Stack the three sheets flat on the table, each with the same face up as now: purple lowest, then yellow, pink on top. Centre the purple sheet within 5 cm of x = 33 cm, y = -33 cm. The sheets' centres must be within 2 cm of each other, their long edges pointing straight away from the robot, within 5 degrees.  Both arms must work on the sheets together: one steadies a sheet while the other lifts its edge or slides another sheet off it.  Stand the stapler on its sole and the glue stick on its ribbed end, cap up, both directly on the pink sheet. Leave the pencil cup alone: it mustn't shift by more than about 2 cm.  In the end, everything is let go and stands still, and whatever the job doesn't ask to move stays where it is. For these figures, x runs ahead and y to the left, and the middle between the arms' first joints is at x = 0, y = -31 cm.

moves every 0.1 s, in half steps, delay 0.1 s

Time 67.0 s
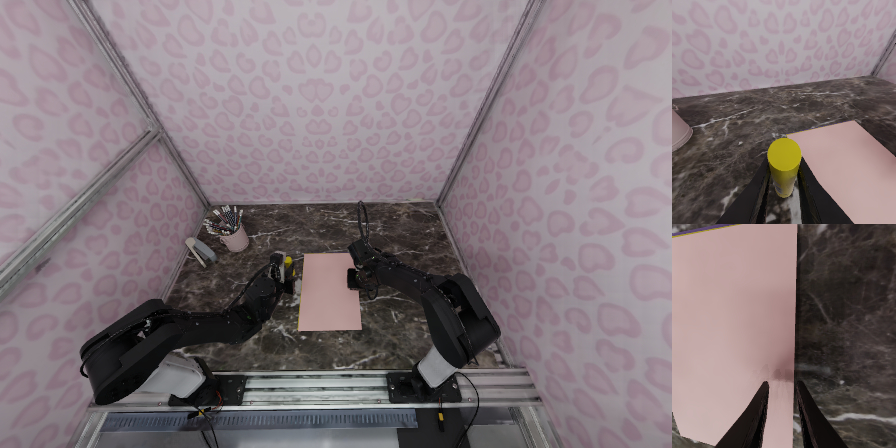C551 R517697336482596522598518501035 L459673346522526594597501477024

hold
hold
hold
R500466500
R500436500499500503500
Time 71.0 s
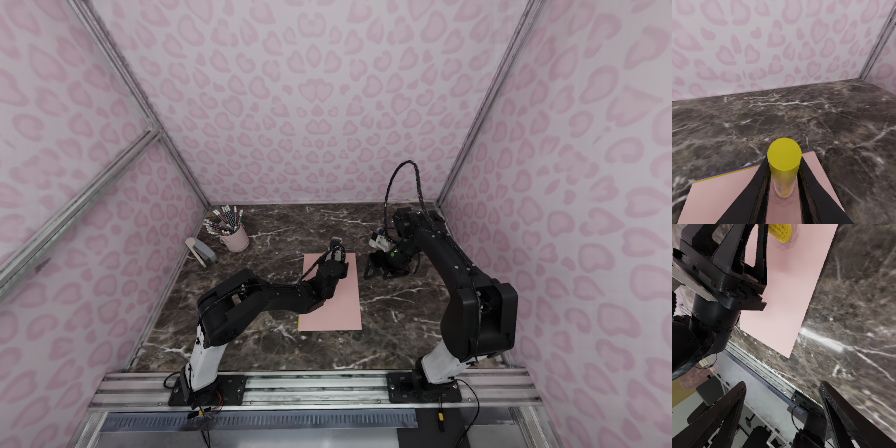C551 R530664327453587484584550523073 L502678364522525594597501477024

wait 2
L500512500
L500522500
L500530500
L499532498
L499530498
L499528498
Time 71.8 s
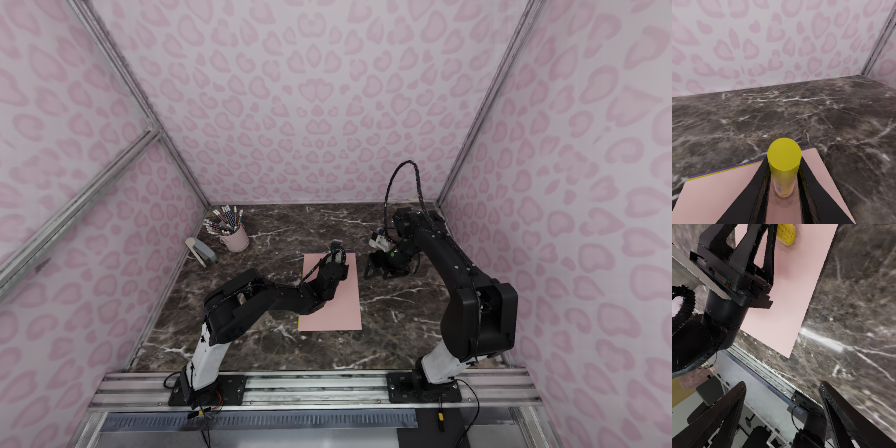C551 R530664327453587484584550523073 L502683364522525594597501477024

L498524496499500503514
L497524495497502504508
L497522495495502504500
L496516495
L496514495
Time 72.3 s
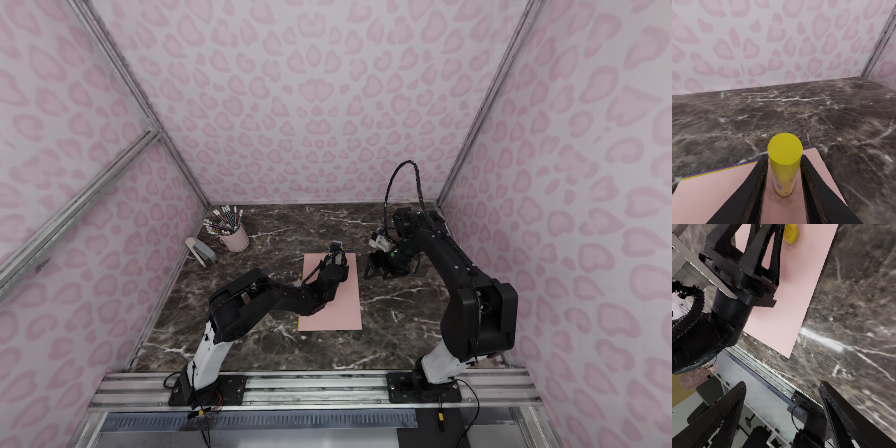C551 R530664327453587484584550523073 L502684364522524595597500478032

L496514495
L496514495
L496514495497502504534
L497514495497502504534
L498510496499502503518
L500506500
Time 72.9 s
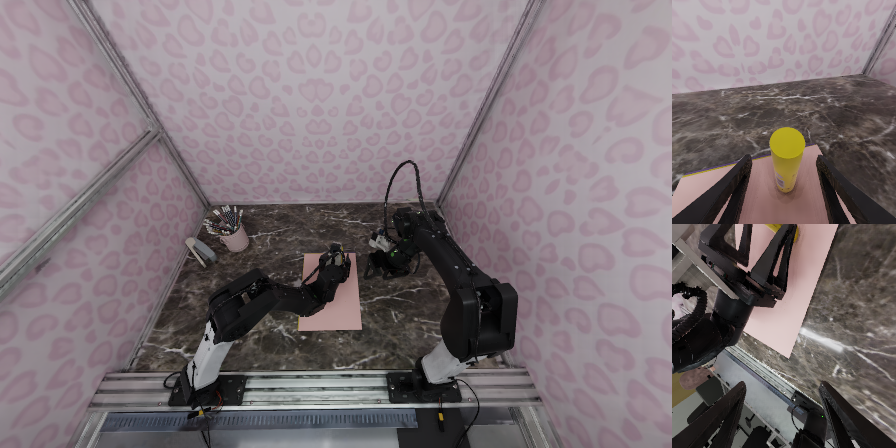C551 R530664327453587484584550523073 L502685364522525594597501477066

hold
hold
L495480476
L488462451
L483442431
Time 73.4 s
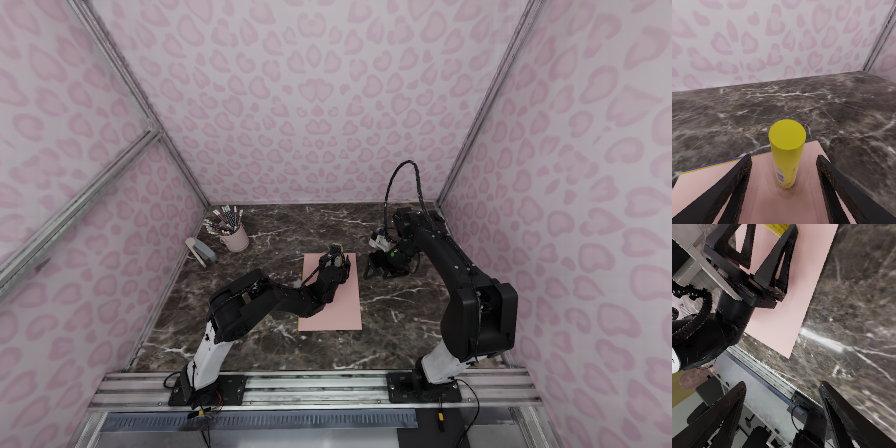C551 R530664327453587485584550523073 L500689360523528593597503476066

L486406429505498496500
L486382447506494490500
L482384458506492493500
L461406474500486496500
L442426481496482497500
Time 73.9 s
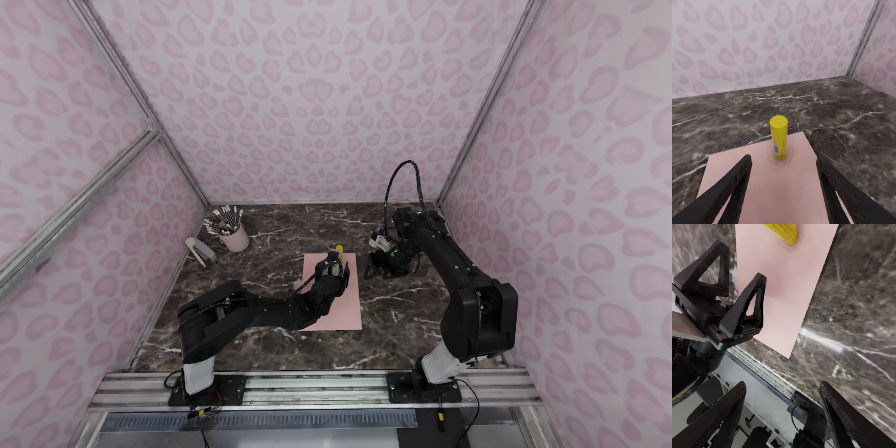C551 R530664327453587485584550523073 L500672349526525593596500474066

L417456493490476498500
L402478498488472497500
L394492502488470497500
L386498508487468495506
L386496508488468494506
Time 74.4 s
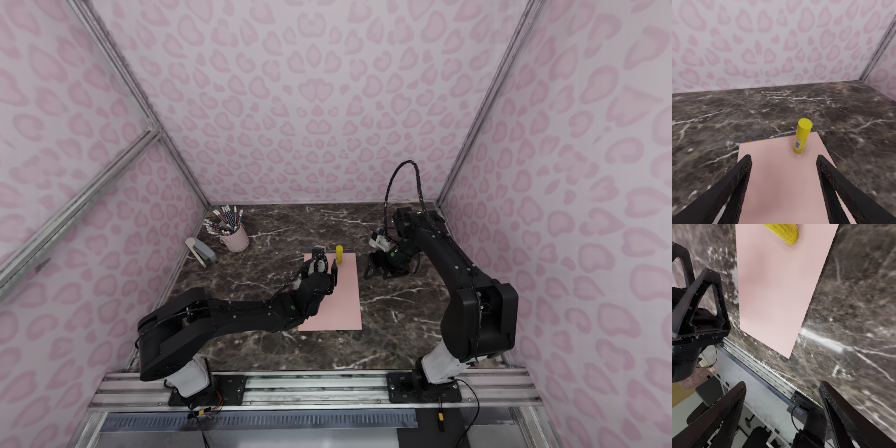C551 R530664327453587485584550523073 L485669347515532594599497485068

L388492507489468492500
L415488503494476492500
L417490502494476492500
L412492502492474493500
L397492502490470494500
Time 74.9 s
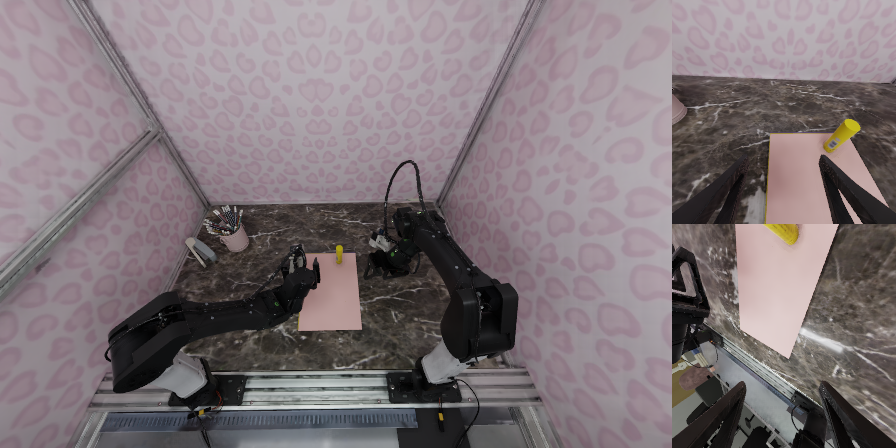C551 R530664327453587485584550523073 L469671348503538593600493500071

L419488501493476494500
L418492499493478494505
L415496498490478494500
L398500500488474494500
L424494499493480494500
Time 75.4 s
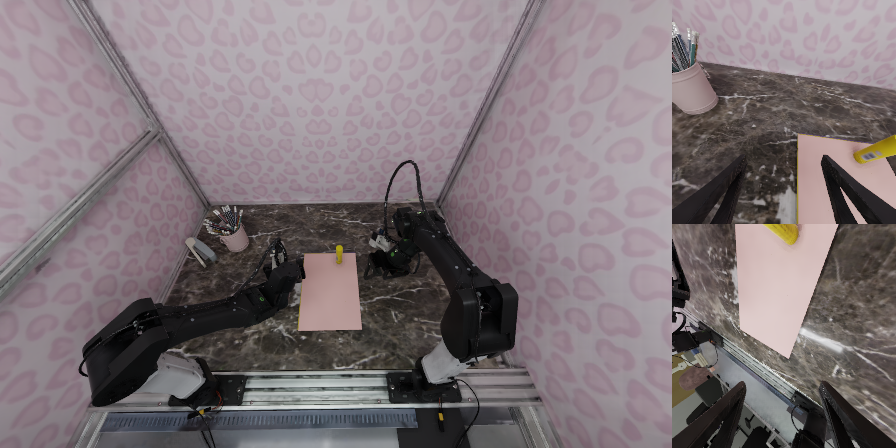C551 R530664327453587485584550523073 L453671350491543590598489515076

L427496495490482494500
L422500495490480494500
L405500496488476493500
L425498496490482494500
L429500494490484494500
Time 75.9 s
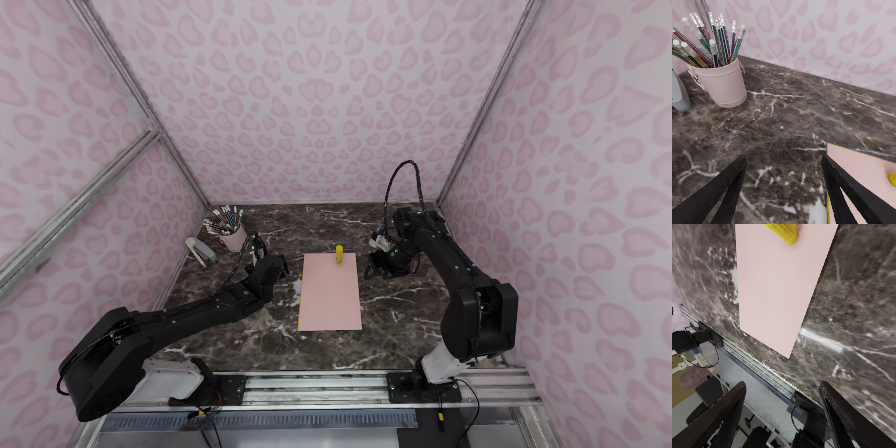C551 R530664327453587485584550523073 L437672351480548585595487530076

L423502492488482494500
L408502493488478493500
L428498492491482495500
L432500492490484494507
L428502492488482494507
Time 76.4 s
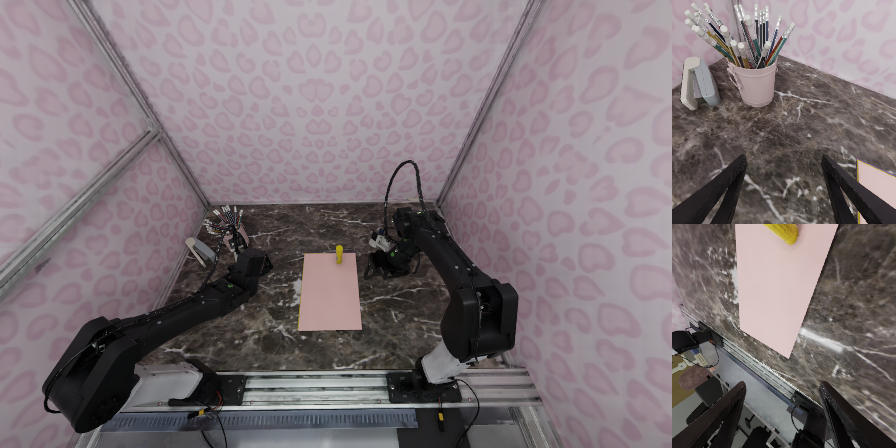C551 R530664327453587485584550523073 L424673351473554579590486541079

L411502494488478493500
L430494493492484493500
L436490495494484492500
L433486499494484492500
L419488501492480493500
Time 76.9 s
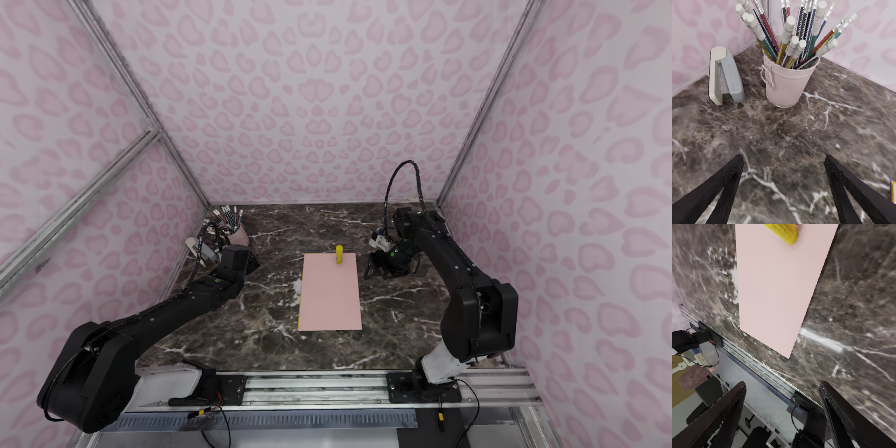C551 R530664327453587485584550523073 L409677350465562570584486553082

L435482502495484494500
L440484504495486494505
L433490503491486495505
L418494504488482494500
L436492501490486498500
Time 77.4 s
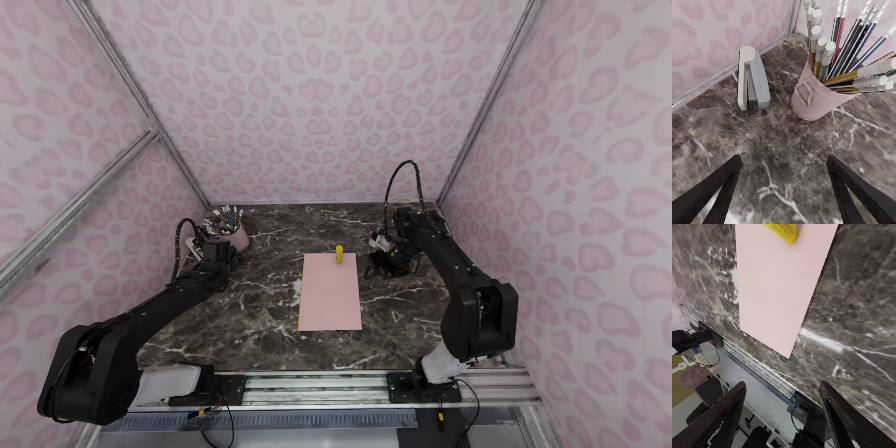C551 R530664327453587485584550523073 L393677351459567562574485565087

L445500506492490497500
L449504509492494497500
L444506513493492499500
L453498513496494500500
L468494517
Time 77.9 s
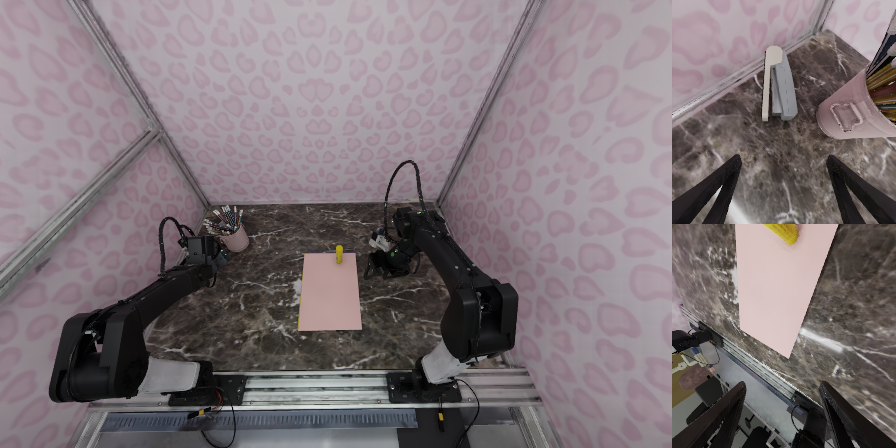C551 R530664327453587485584550523073 L382681351456572554568487572087

L475494521
L475494521
L477492522
L480486523506502504500
L480484523506502504500
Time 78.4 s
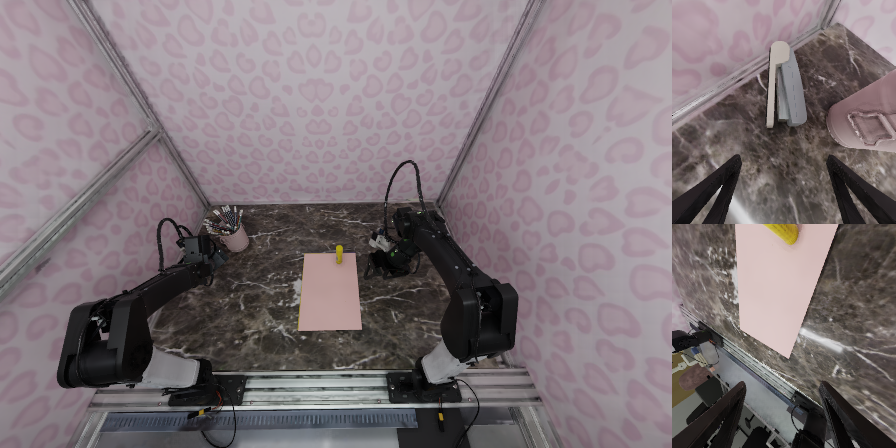C551 R530664327453587485584550523073 L379685353457573553568487572087

L479484521506500504500
L479486521504500505500
L483484519504500505500
L485480516504500505500
L486476513506500504500
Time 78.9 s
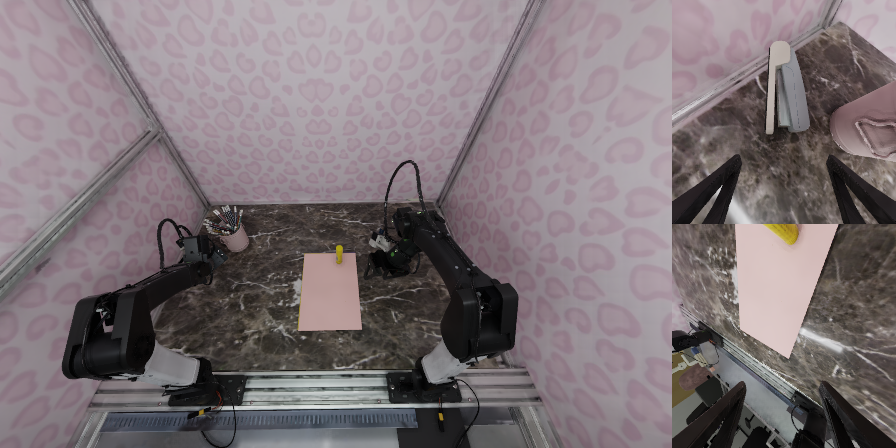C551 R530664327453587485584550523073 L377687355457573553568488572087

L488474512506500504500
L488476512504500505500
L490476511
L491480509
L495488503
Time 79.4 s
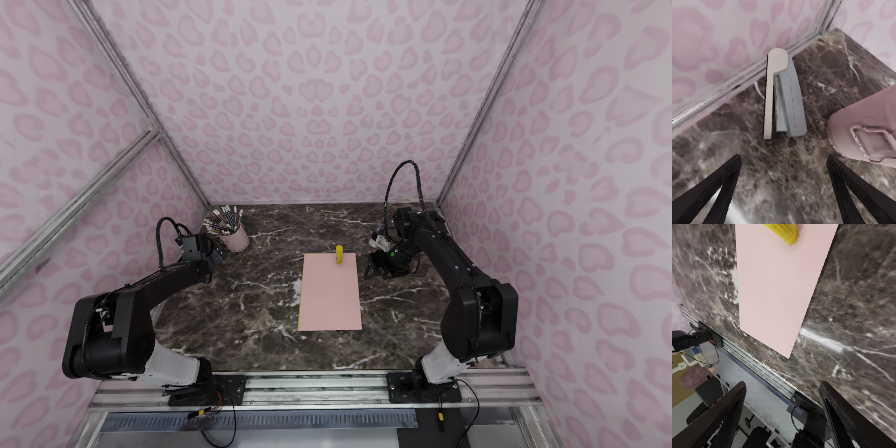C551 R530664327453587485584550523073 L376684357457571555569486571087

L496494497
L498496496
L496496497
L496496497
L498496496
L499496498
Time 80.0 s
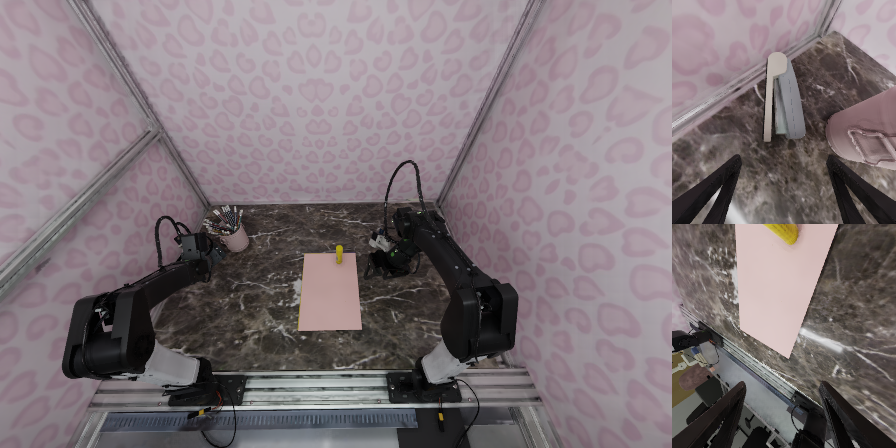C551 R530664327453587485584550523073 L376684356456571555569487571087

L497496499
L499494498
L500494500
L500496500
hold
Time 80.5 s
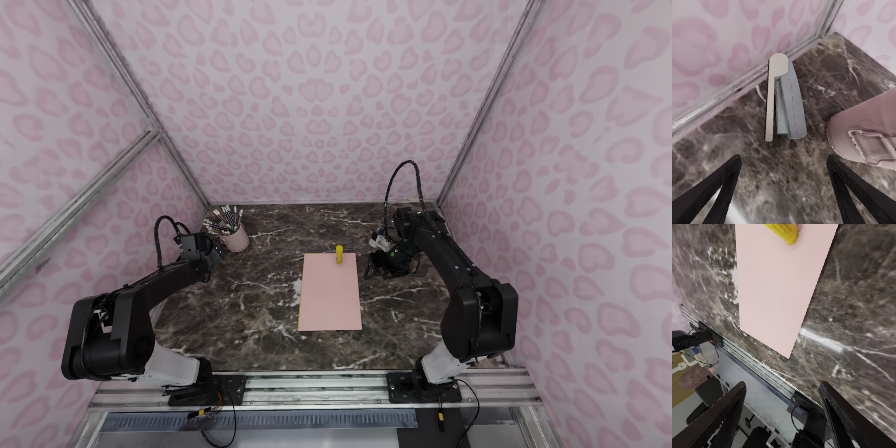C551 R530664327453587485584550523073 L376684356456571555568487572087

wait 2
L487520515
L474536530502498499500
L468550540
L470556543
L477550540
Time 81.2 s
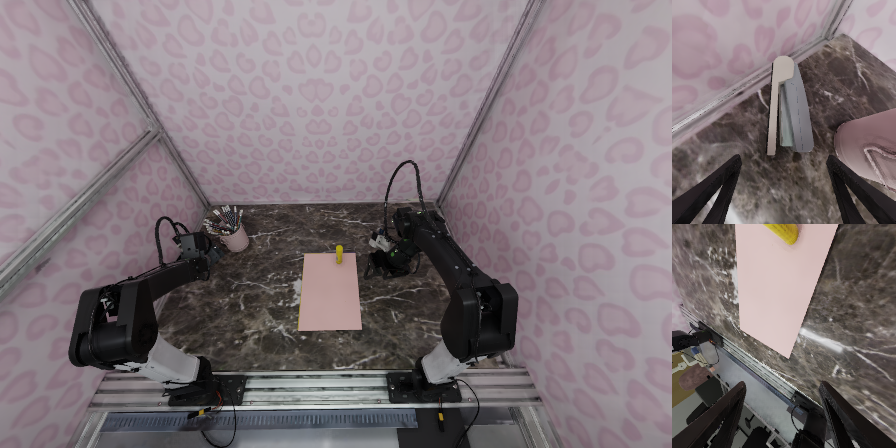C551 R530664327453587485584550523073 L371689359454571552566489574087

L479542543504504498500
L479542543504504498500
L480548543503506496500
L490538529503506496492
L498528519503506496492
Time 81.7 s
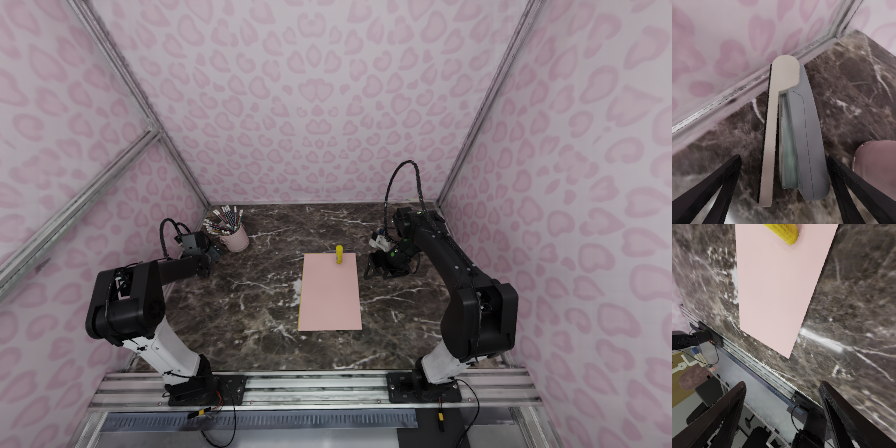C551 R530664327453587485584550523073 L365696365453571552566489575084

L506516513503506496484
L507516510501506497484
L508518507500506496484
L507518506498504496484
L506518504498504496484
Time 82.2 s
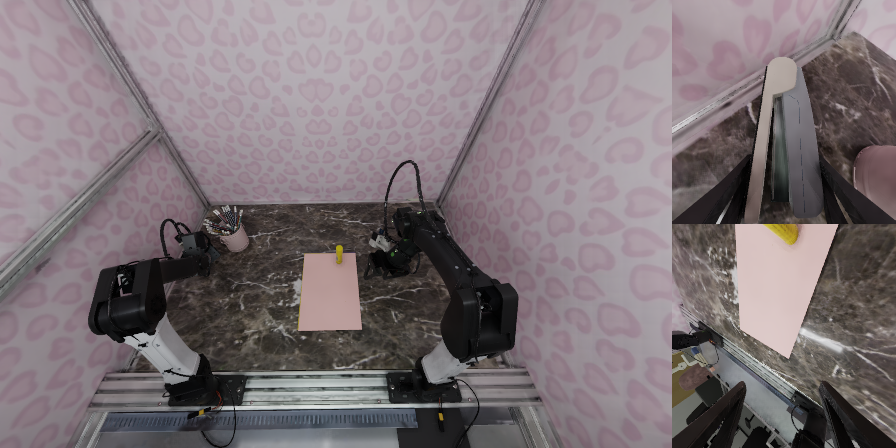C551 R530664327453587485584550523073 L365696367453570555567487573057

L505518502498502496484
L505518497496502495484
L506518495496502495492
L506518493494502496492
L515492480494500496492
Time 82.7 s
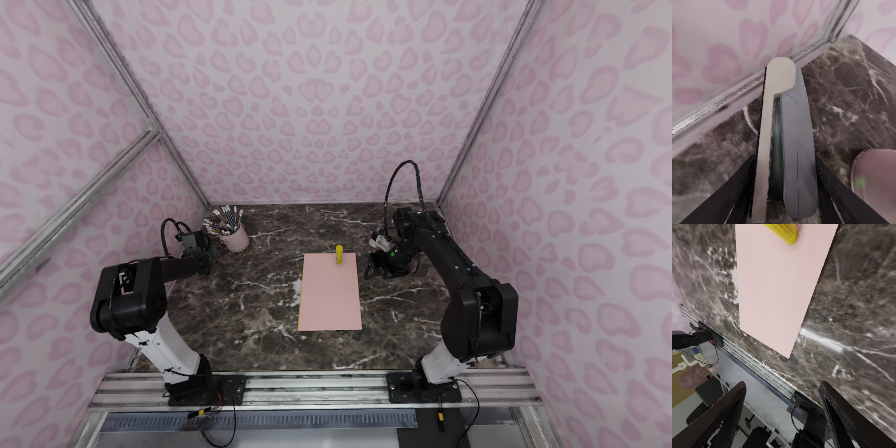C551 R530664327453587485584550523073 L365696368454569556567486573054

L524468471494500496490
L530446461494500496490
L532422451
L526430466
L513436485508498503490
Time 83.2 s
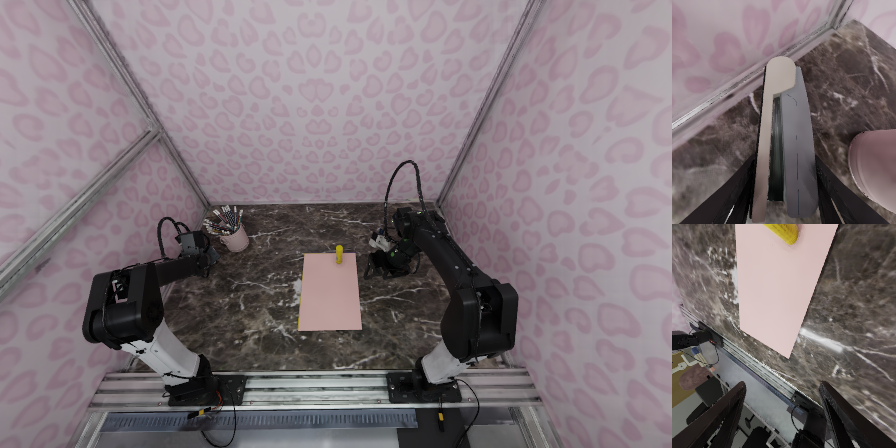C551 R530664327453587485584550523073 L370693361458575550568490572054

L499444503514496507490
L495446509517496507490
L494444512517496507490
L494444510517496507490
L493446512517496507490
